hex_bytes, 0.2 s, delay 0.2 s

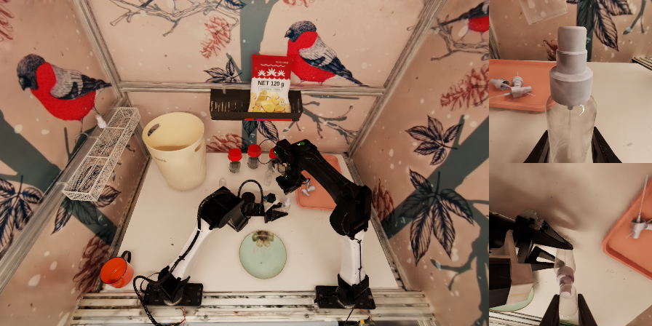R 200 748 502, 3 100 1, 88 -3 47, 16. L 201 870 484, 100 5 5, 5 1 -100, 36. Camera 916, 2 75 66, 100 -3 0

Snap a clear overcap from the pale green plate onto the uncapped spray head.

8077FF7FD8048157FDFDC8187F880B7DF829830DA1
